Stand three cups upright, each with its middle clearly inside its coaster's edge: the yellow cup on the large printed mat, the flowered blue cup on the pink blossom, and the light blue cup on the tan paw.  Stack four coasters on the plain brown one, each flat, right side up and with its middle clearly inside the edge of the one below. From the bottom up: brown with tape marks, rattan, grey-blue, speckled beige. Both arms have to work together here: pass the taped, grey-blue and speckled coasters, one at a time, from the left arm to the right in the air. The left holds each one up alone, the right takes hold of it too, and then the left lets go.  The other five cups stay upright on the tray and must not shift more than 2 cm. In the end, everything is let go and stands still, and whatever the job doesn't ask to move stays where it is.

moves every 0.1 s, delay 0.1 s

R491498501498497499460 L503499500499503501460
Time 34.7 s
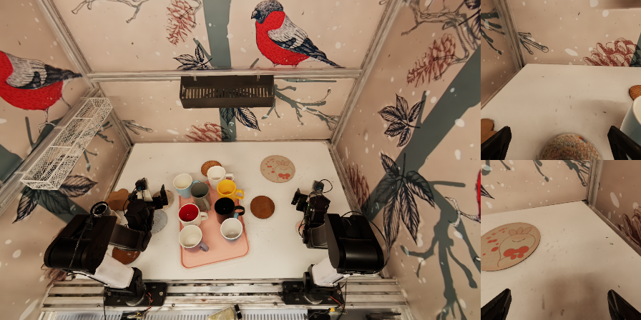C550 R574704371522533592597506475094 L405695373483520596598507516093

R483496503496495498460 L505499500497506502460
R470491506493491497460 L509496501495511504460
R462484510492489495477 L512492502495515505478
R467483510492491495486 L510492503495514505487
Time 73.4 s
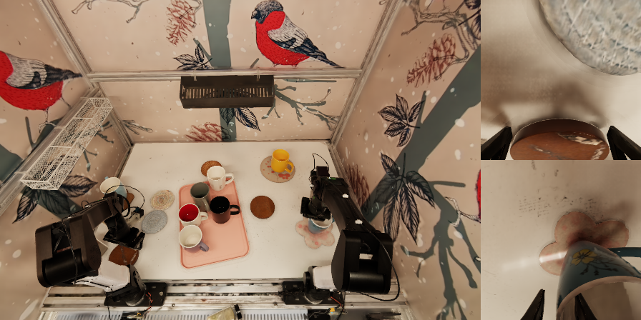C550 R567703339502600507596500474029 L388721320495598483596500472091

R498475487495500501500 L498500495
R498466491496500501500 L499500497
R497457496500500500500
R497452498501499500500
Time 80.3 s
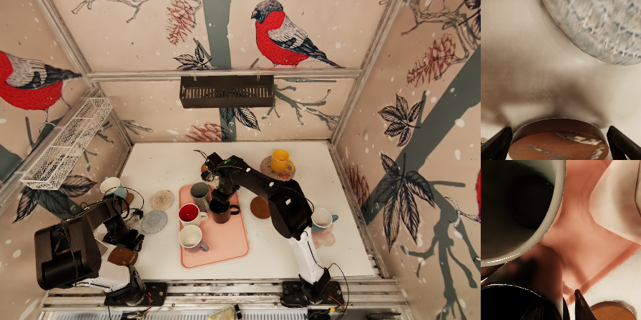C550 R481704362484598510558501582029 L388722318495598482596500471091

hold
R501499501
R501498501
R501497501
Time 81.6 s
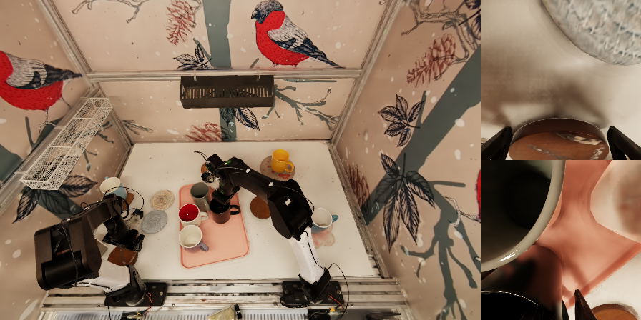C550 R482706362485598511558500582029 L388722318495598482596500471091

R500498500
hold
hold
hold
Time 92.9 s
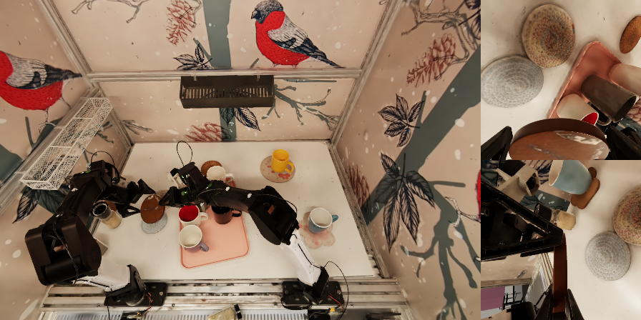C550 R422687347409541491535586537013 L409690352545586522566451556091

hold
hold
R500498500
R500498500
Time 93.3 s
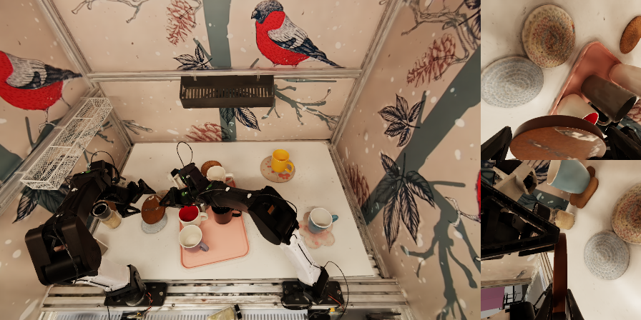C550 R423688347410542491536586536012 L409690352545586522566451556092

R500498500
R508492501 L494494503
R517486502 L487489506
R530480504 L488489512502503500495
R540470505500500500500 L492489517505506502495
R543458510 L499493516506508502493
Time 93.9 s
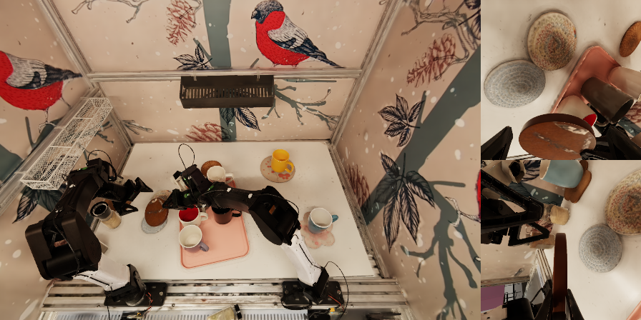C550 R427690346411545490539585534012 L406689354545587521566451558089

R545458513501501503500 L506496520508510502493
R545467512499501503500 L511499524510513503493
R547479509497500501500 L515500530512515504493
R534486505497499500500 L511498527512512503493
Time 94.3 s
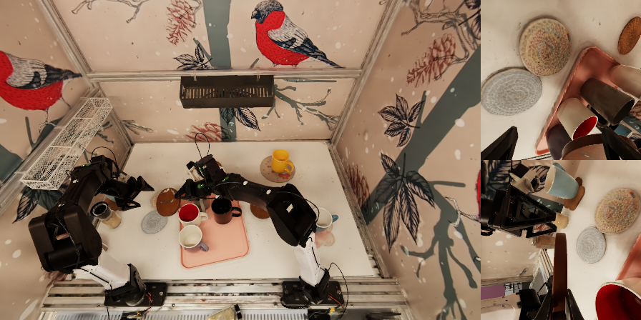C550 R440681352410543494539586533012 L407691357546587519570451551079

R534486505497499500500 L509497530514512504493
R537483505497500500500 L510497533515513504493
R544481506497500500500 L514499538516515504493
R536481505 L512498532513512504493
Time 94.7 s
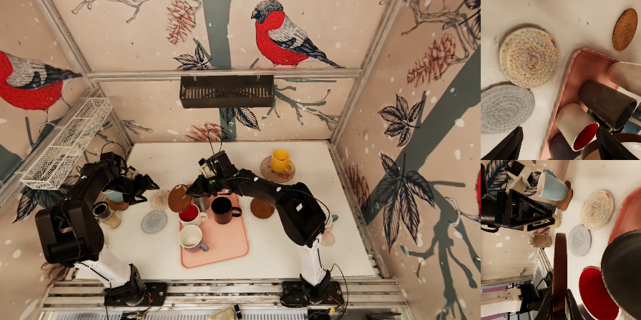C550 R450681356411546495543586528012 L411693363546586520577449540069

R536482506498500501500 L511497532514512504493
R538485504496500501500 L512496534515513504494
R544487504495500500500 L514498539517515505500
R535486501496499501500 L511497532514513504500
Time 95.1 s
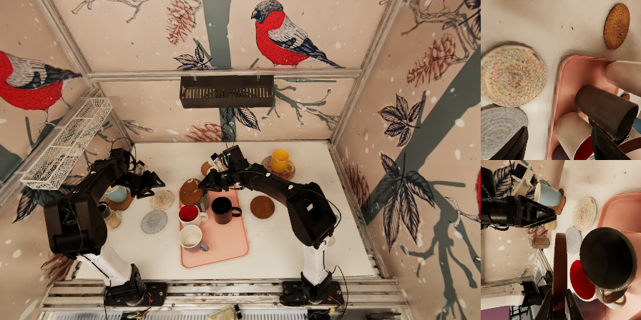C550 R461678361411546498544586525012 L416695370547586521581449527060

R536485503497500501500 L511497533514513504500
R537485501496499501500 L511496535515514504500
R542484502495499500500 L515498539517516505500
R534485500496499501500 L512497532515513504500
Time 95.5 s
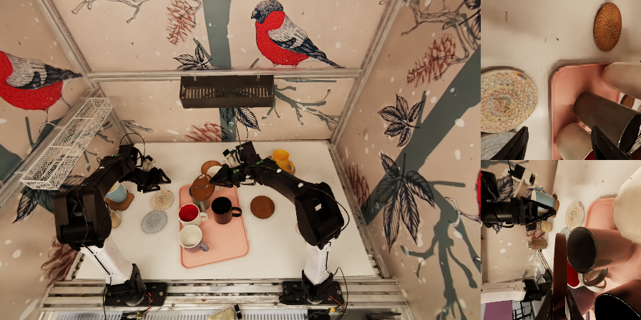C550 R472677365412547500547586520012 L419697377547585522585449514060

R535483502496500501500 L512497532515513504500
R536480501497499502500 L512496535516513504500
R541477503497500502500 L515497540517515504500
R532476501499499503500 L513497533515513504500
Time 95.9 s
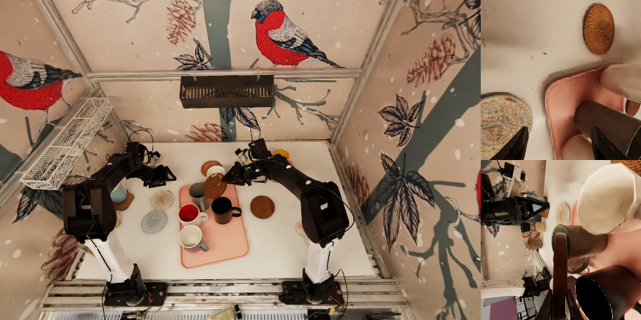C550 R483679368414550501550586514012 L423700383548584523587450500060

R533481498498500503500 L513496533515513504500
R534487493497499503500 L513496534516514504500
R540491492496500503500 L516497540517516505500
R532491492497500503500 L514496532515513504500
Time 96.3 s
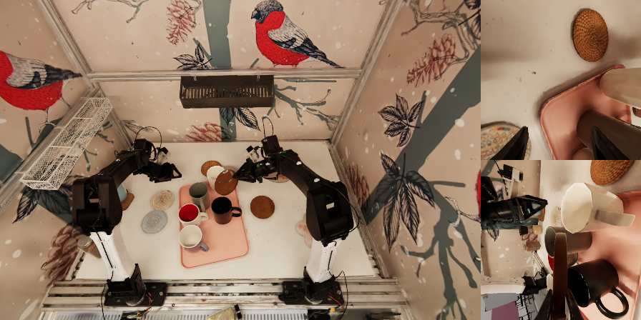C550 R494679372414551504551585510012 L427702390549584524587453486060

R531498487496500503500 L514497532515513504500
R529505480495499503500 L514496533515514504500
R534512477493500502500 L516497540517516504500
R527506482494500503500 L514496532515513504500
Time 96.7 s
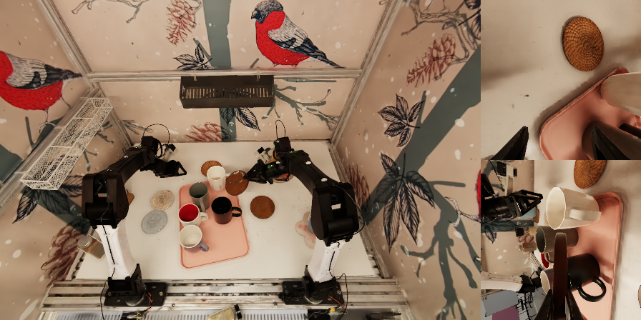C550 R505682372415553506553584507012 L431704397550583525586457473060

R526507482495501503500 L516497528515513504500
R524509480496500503500 L518496529516514504500
R528515476495501503500 L521496536518516504500
R522508481496501504500 L517496530515513503500
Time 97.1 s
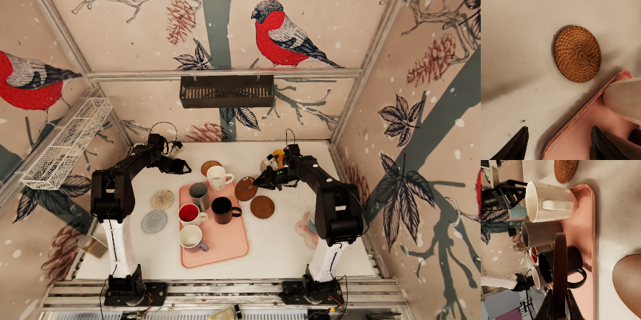C550 R514689369417555506555583502012 L436706402551582526583461460060

R523508482496501504500 L520498527515514504500
R523509482496501504500 L523497527516515504500
R525512480495501504500 L526497529517516504500
R523512480494502504500 L534499529519519505500
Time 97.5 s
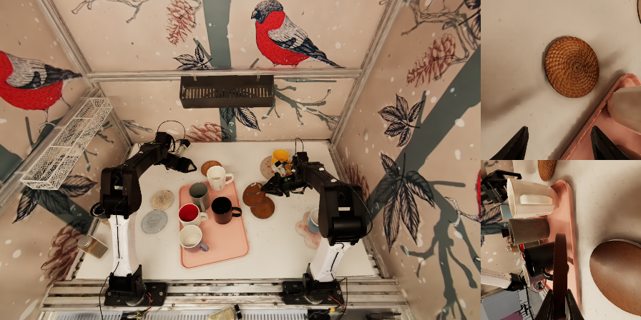C550 R522696366418556508556583499012 L441709408552581526578467447060

R518510481495501504500 L538501528520520505500
R509505483495500505500 L531498525518517504500
R504500486495499505500 L532497525519517504500
R500497488495499505500 L531496525519517505500
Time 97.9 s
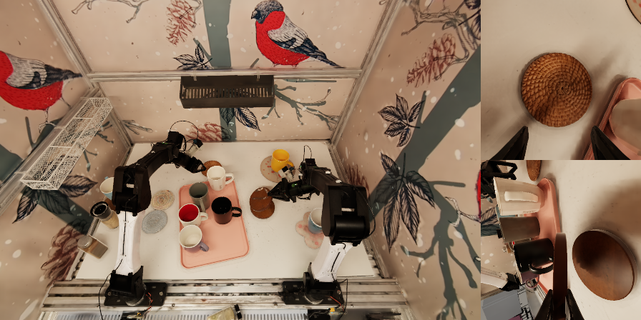C550 R528700364418557510557582497012 L452712411554580524568475431060

R499496489494499505500 L529495525519515504500
R499496489494500505500 L528496523517514504500
R499496489493500505500 L525497520515513504500
R499496490494500505500 L521495520515511503500
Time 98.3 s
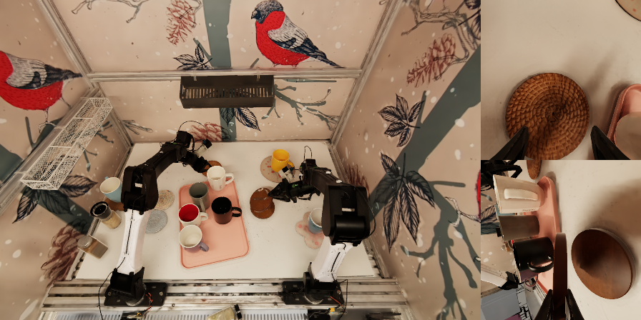C550 R529700363418557509557582498012 L460714415556579525558484420060

R498496492495500504500 L517496516513509503500
R498498495496500503500 L514496513511508503500
R498499497 L512494515511506502500
L512493514510506502500
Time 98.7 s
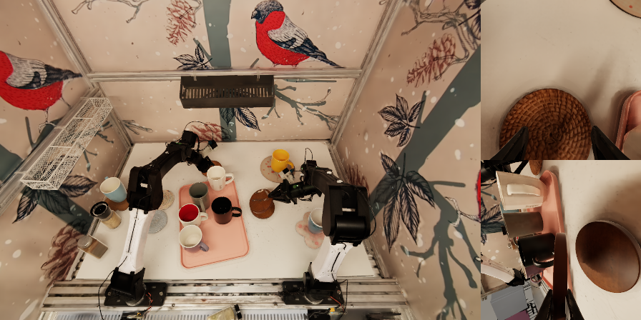C550 R528699361416554507554584494012 L465715417556579525552490415060

L512494513510506502500
L513494513510506501500
L513495512509506501500
L511495511508505501500
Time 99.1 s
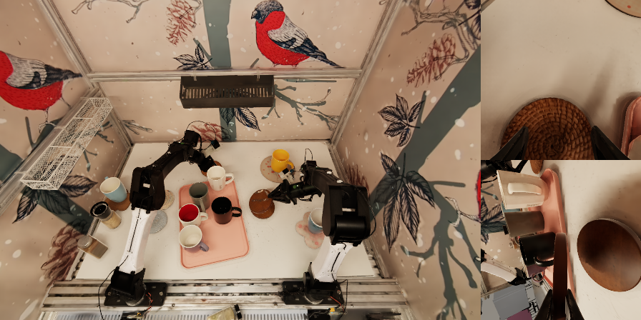C550 R528699360416553506553585494012 L467716418557578526549494413060

L508493511508503501500
L506492508507502501500
L505492508506502501500
L505492508506502501500
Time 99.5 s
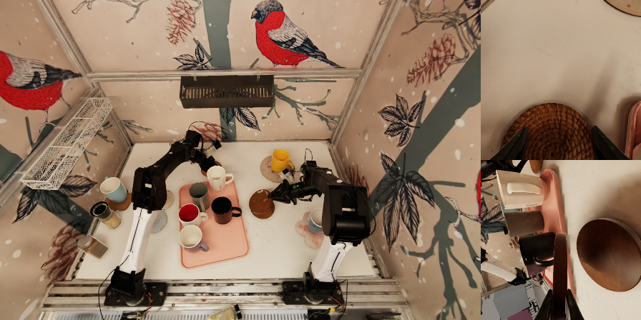C550 R528699360416553506553585493012 L468716419557578526547495412060

L505492508506502500500
L504493508506502500500
L503495506504501500500
L502495506504501500500
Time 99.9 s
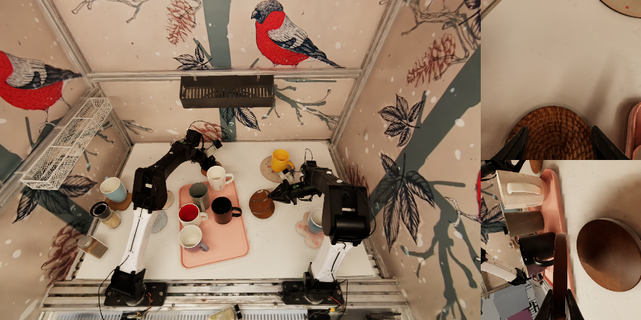C550 R528699360416553506553585493012 L469715420557578527546498411060

L501497505
L500500503
hold
hold
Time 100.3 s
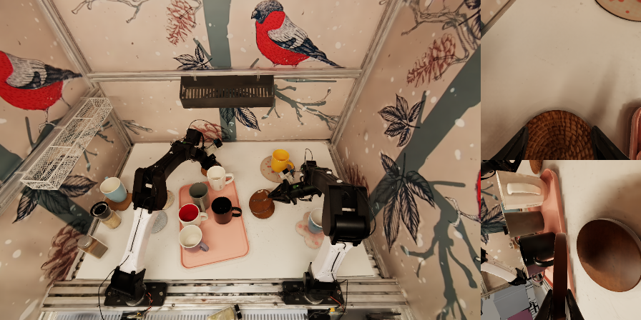C550 R528699361416553506553585493012 L469714421557577529545501411060

hold
hold
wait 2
R504506501 L506502504
R507511501 L513505509
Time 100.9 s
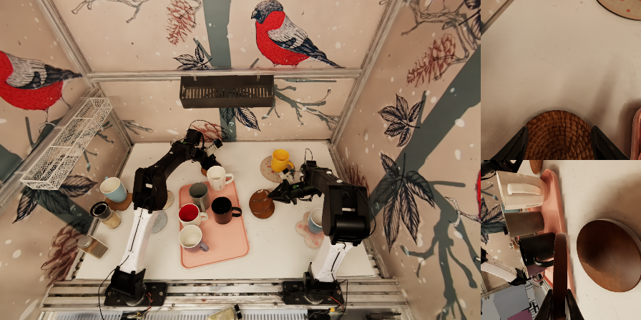C550 R528699361416553506553585493012 L469714421557577529545501411060

R507515501 L517510511
R507515501 L518516506496499500500
R504513500 L511522498494499501500
R503513499 L504524495494498501500
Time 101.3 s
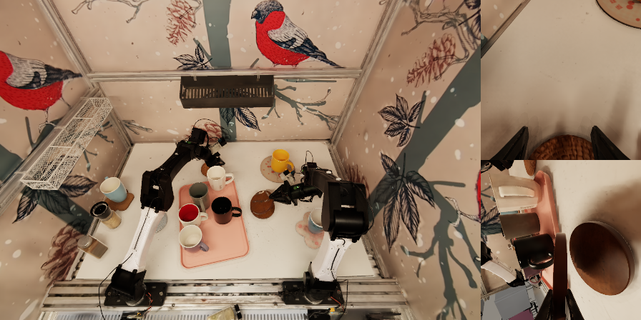C550 R529703361416553506553585492012 L475717427558575532543505410060

R502510498 L499523493494497501500
R502506498 L498523495495497500500
R502503498 L498517496497498500500
R502502498 L499511498
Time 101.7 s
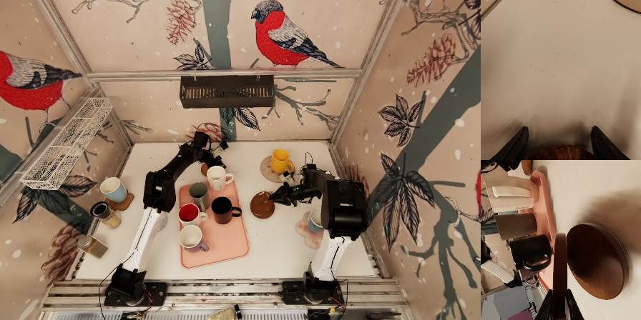C550 R530705362416553506553585493012 L476722426558576530544502410060

R505503497501500500514 L498511495496498501500
R507503497501500500512 L496511494495498501500
R508504497501500500525 L489513491494498503500
R507504496500499500517 L481516489494498504500
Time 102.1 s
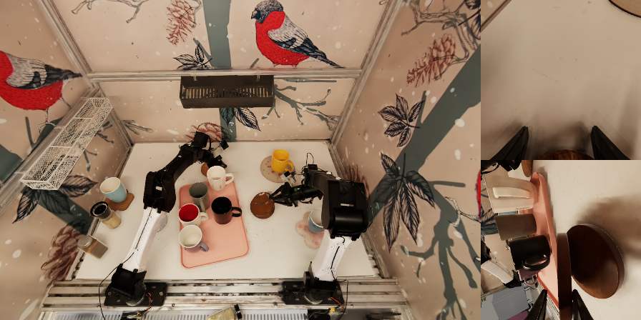C550 R531705362416553508553585494028 L476722427559575531544503410060

R507504495499499500528 L474516487493498506500
R507503495499499500519 L467515484492498508500
R507502495499499500525 L462516484491498509500
R507501496499499500516 L459516485490498509500
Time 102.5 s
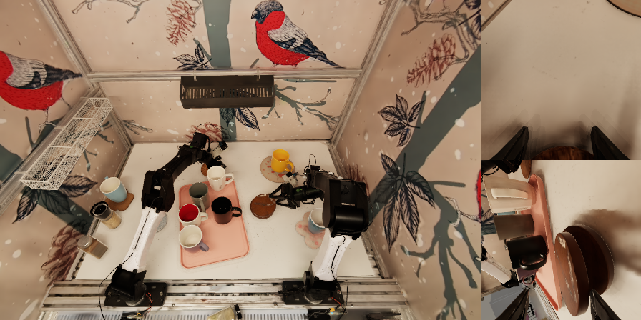C550 R533706362416553508553585495062 L475722426559574531543503410060

R505501496499499500509 L456516487490497510500
R503500497 L454516487490496511500
R507496498 L450516487490494513500
R512493498 L448516488489492514500
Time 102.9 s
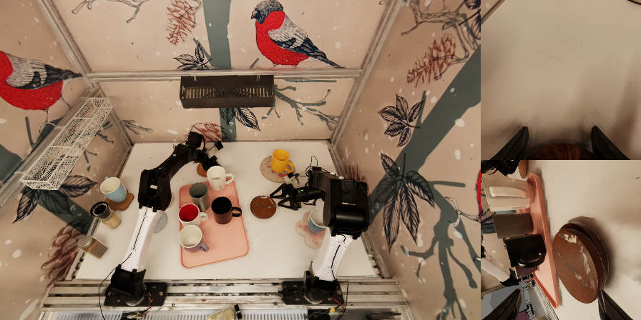C550 R534707361416553508553585495074 L469722426558576530543502410060

R515486498 L449516488489491514500
R514480497 L451515487489491513500
R508470495 L459515487490492511500
R505461494 L465515487491493510500
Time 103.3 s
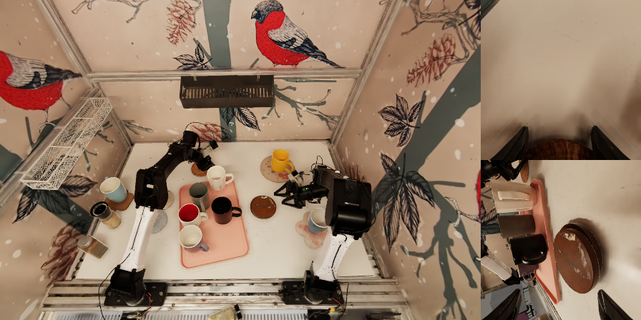C550 R539703362416553509552585495074 L461722426553579531547502412060

R502462494 L471515487491495509500
R502463493 L475515487491495508500
R502474492 L478505488491496508500
R502482492 L480495489491496508500
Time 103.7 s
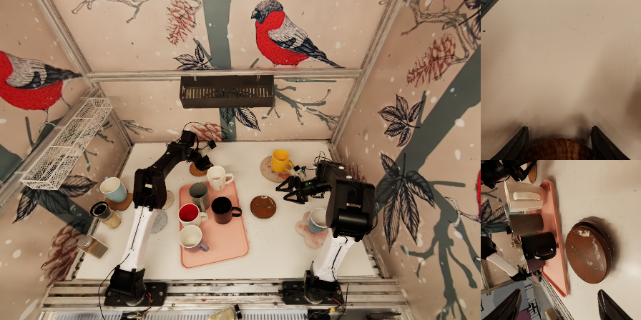C550 R539695362415552508552585495074 L459722426551580531549502413060

R501488494 L480485490491494507533
R501489495 L484476493493494505533
R501489496 L479479490492490504518
R501489497 L473485488490485504500
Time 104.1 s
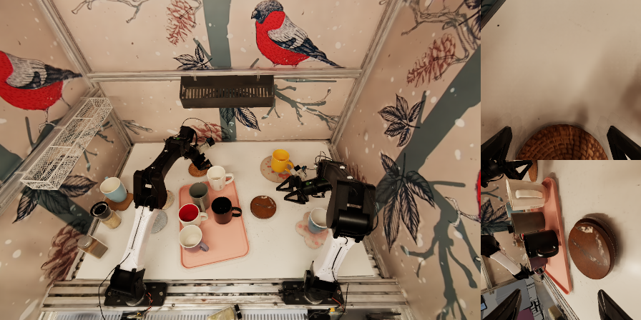C550 R539694361415552507552585493074 L456716426544584530552503415092

R502491498 L464491483487479505500
R502494499 L457481484487475505500
R502499499 L457468486490473505500
R501502499 L458461486492471505500
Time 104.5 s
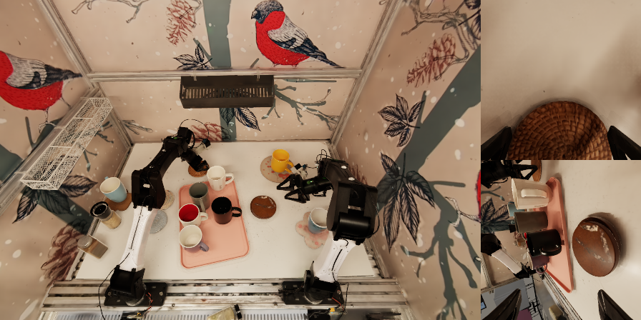C550 R539691361415552507552585495074 L448719423535590526565497424092

R501502499 L465466481492471505500
L472472477491471505500
L481480472491471505500
L487485469491471506500
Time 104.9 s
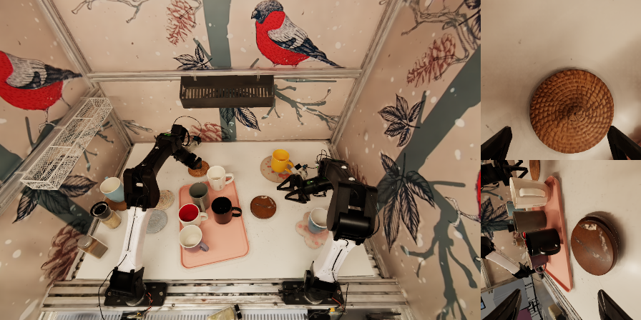C550 R540692361416553507553585495074 L439715418522594525582495443092

L495489467492472506500
L502488472495474505500
L505486478498478504500
L503485483499481504500
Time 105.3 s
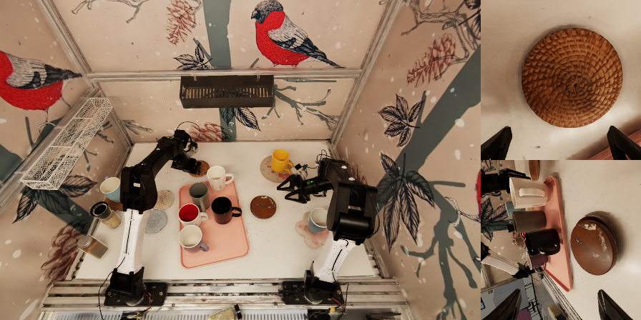C550 R540692361416553507553585495074 L438718408511598517593496465092

L499484486500483503500
L498484487500485503500
L498484487500487503500
L499483489501489502500
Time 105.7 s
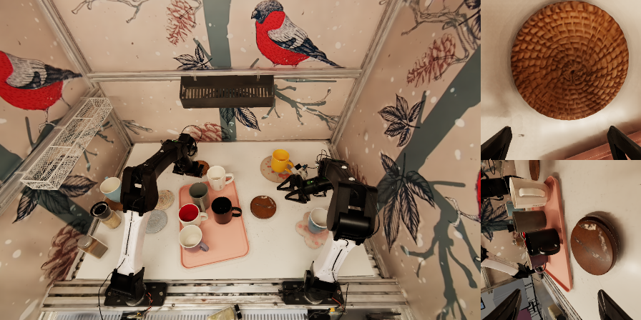C550 R540692361416553507553585495074 L439719404505599515597498478092

L499482491501491502500
L498482491501492502500
L498482491501492502500
L499483488500492502500
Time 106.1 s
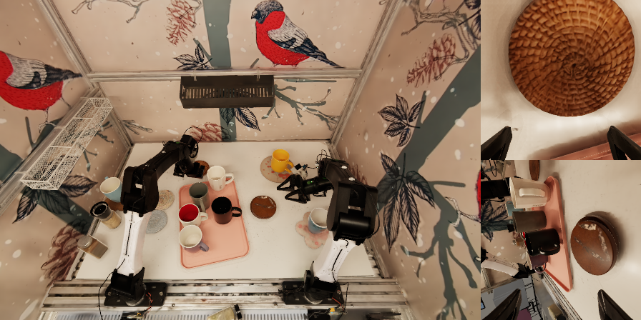C550 R540692361416553507553585495074 L440720402503599514599499484092

L499483490501493502500
L498482492501495502500
L497481494502496501500
L496480496502497501500
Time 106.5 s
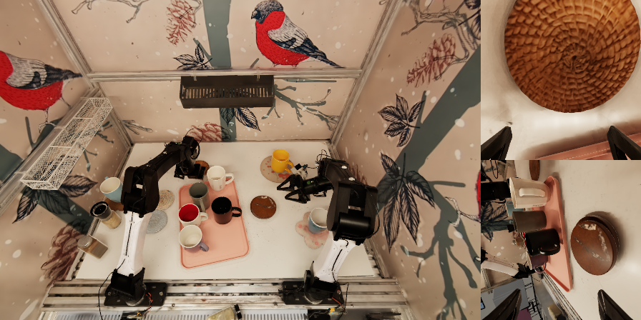C550 R540692361416553507553585495074 L441720400501599513599500488092

L496480496502497501500
L496480496502497501500
L497483496
L497489495
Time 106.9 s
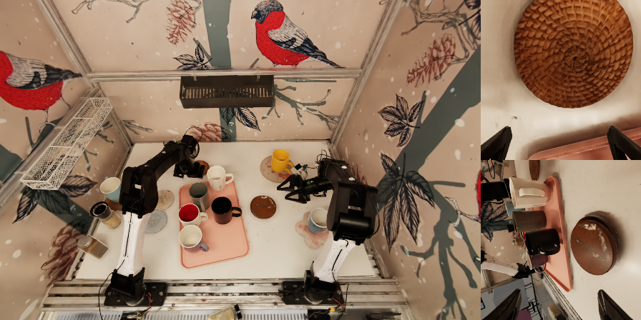C550 R540692361416553507553585495074 L440717400501599515600500490092

L498499495
L499505495
L499506496
L500504499
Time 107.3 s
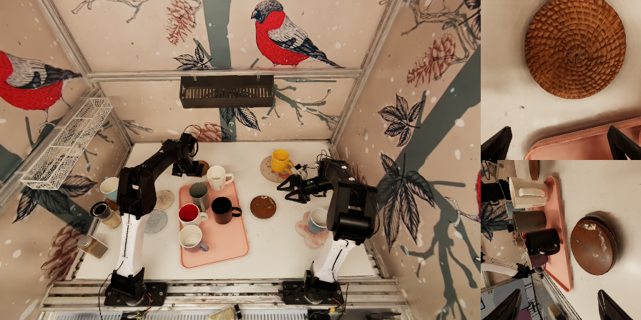C550 R540692361416553507553585495074 L440714400500599515600501492092

L500504500
L501503500
L501503501
L501503501
L501503501
L501503501
L500503501
L500503501
L501503501
L500503501
L501503501
L500503501
L501502501
hold
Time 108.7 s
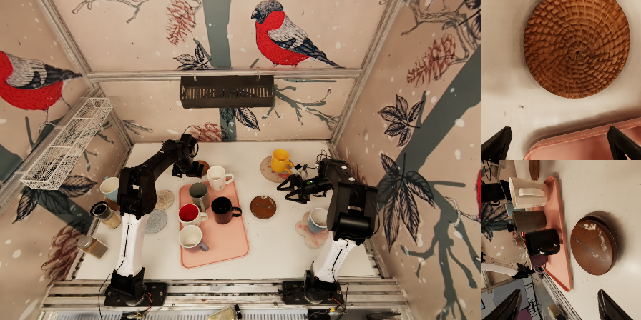C550 R540692361416553507553585495074 L440715399500599514600501492092

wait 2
L500498501
L505500507501498500500
L510502513501496500500
L514505516500495500500
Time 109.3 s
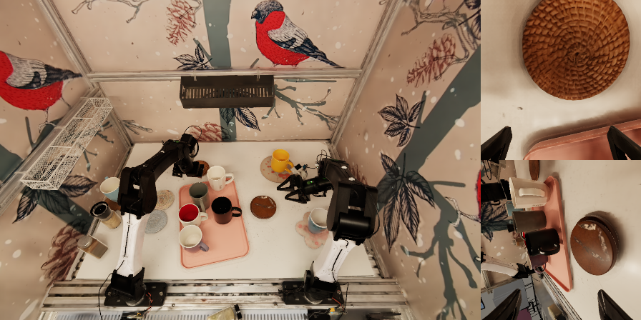C550 R540692361416553507553585495074 L440715401500599515600501492092

L512509511498494501500
L507508505497493501500
L501509500497494501500
L497508497498495501500
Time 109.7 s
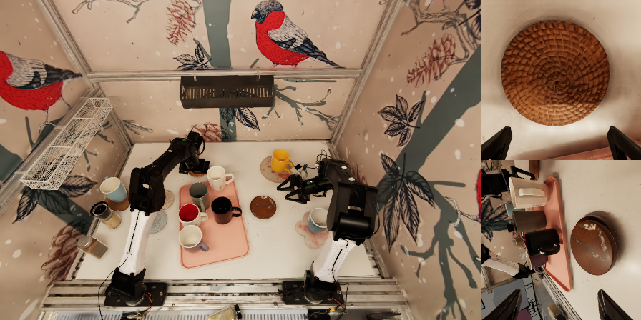C550 R540692361416553507553585495074 L446718406501599516600500495092

L496508497498497501500
L496510497498497502500
L496513498498498502500
L496514499
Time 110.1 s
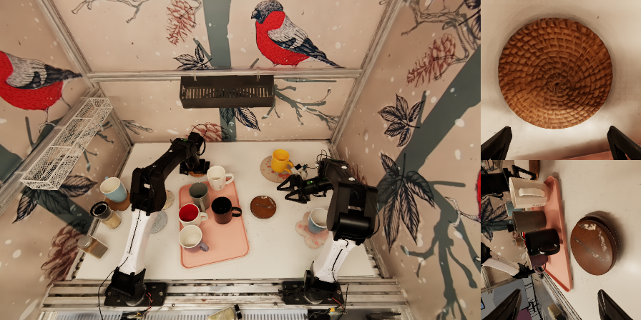C550 R540692361416553507553585495074 L446719406500599515600501497092

L497512499
L497508500
L497505499
L497505499
